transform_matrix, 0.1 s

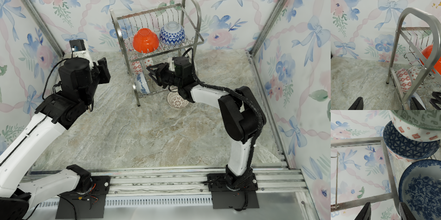R 453 33 184, 53 81 -24, -15 -19 -97, 34. L 357 206 348, 96 1 -27, 5 -99 12, 53. Camera -105 -19 836, 48 -2 -88, -2 -100 1
right matrix: 0.832 -0.150 0.534 0.453 -0.555 -0.194 0.809 0.033 -0.018 -0.970 -0.244 0.184; gripper: 0.034
left matrix: 0.269 0.046 0.962 0.357 0.125 -0.992 0.013 0.206 0.955 0.116 -0.272 0.348; gripper: 0.053

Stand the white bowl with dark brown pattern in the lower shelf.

right matrix: 0.818 -0.124 0.562 0.420 -0.576 -0.194 0.794 0.009 0.011 -0.973 -0.230 0.190
left matrix: 0.268 0.047 0.962 0.357 0.125 -0.992 0.014 0.206 0.955 0.116 -0.271 0.349; gripper: 0.054
